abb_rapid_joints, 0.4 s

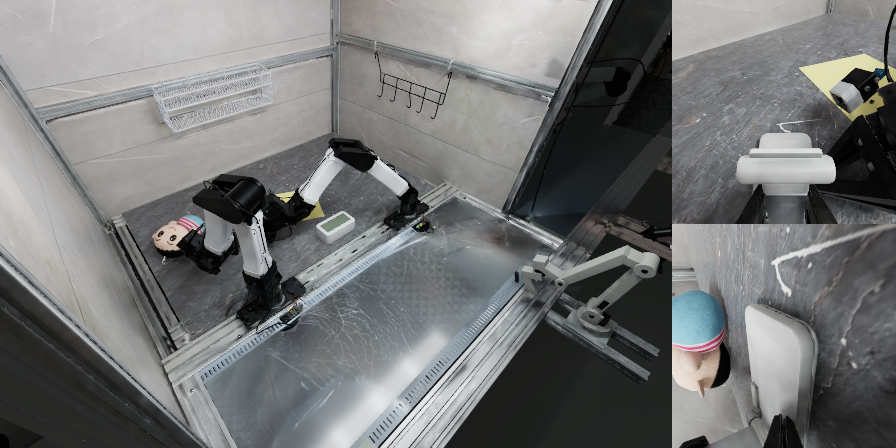R joints 67 137 86 15 19 102, 289 228 17, 60 58 -55, -39 -38 -84, 0. L joints 28 89 16 25 66 47, 286 278 65, 66 -69 -30, -72 -69 -1, 23. Camera -530 511 807, 56 -48 -67, -65 -76 0
T_ROB_R: MoveAbsJ [66.8,136.5,85.6,15.3,19.0,102.4], vmax, fine, tool0;
T_ROB_R: g_MoveTo 0.0;
T_ROB_L: MoveAbsJ [27.5,88.9,16.0,24.9,65.9,46.7], vmax, fine, tool0;
T_ROB_L: g_MoveTo 23.2;

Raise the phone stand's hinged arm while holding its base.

T_ROB_R: MoveAbsJ [66.7,136.6,85.8,14.6,18.6,102.2], vmax, fine, tool0;
T_ROB_L: MoveAbsJ [28.3,88.1,15.6,23.6,65.6,46.3], vmax, fine, tool0;
T_ROB_L: g_MoveTo 0.0;
